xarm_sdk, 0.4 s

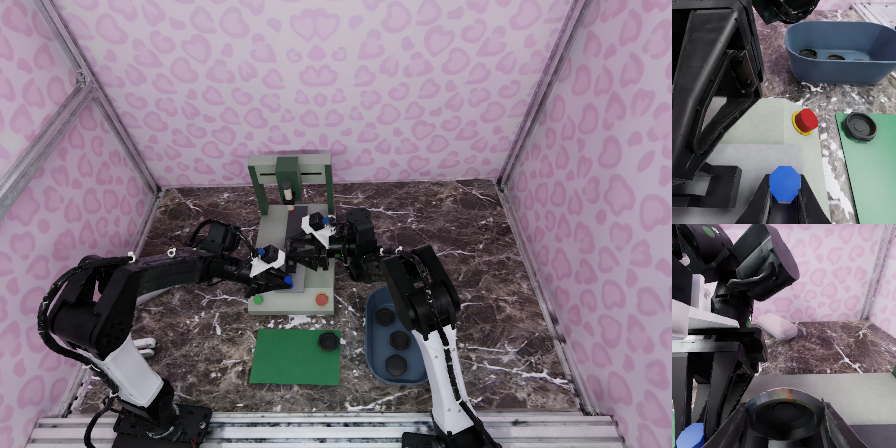R 391 80 135, -10 99 -6, 99 10 -3, 48. L 316 89 96, 10 -87 -48, -99 -11 0, 19. Camera -123 -116 898, 62 10 -78, 12 -99 -3
right.set_servo_cartesian([390.6, 80.3, 134.9, -153.1, -86.3, 69.0])
right.set_gripper_position(436)
left.set_servo_cartesian([316.0, 88.9, 96.1, 179.5, -61.2, -83.2])
left.set_gripper_position(170)

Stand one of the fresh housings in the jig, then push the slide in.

right.set_servo_cartesian([389.5, 78.6, 119.3, -158.0, -86.6, 73.9])
right.set_gripper_position(338)
left.set_servo_cartesian([313.4, 86.6, 97.1, 177.6, -61.5, -81.9])
left.set_gripper_position(124)
